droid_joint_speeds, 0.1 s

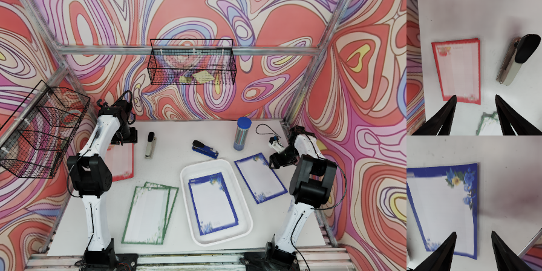R joints -20 120 94 -63 -12 -38, 393 -407 53, 10 18 -98, 32 -94 -14, 61. L joints -3 129 127 -76 -11 -11, 482 317 131, 19 18 -96, 18 -97 -14, 66. Camera -99 -41 883, 64 -1 -77, -1 -100 0

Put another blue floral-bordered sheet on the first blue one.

[0.32, -0.60, -0.22, -0.29, 0.14, 0.37, 0.27, 0.00, 0.00, 0.00, 0.00, 0.00, 0.00, 0.27]
